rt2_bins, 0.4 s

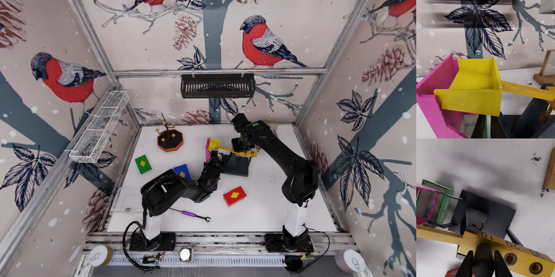R 397 -108 185, 32 7 -94, 21 -98 0, 21. L 379 13 154, 99 -14 -7, -14 -99 0, 5. Camera -121 34 899, 64 2 -77, 1 -100 -2

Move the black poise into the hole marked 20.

0 133 129 140 130 124 128 227 128 128 128 128 128 128 242
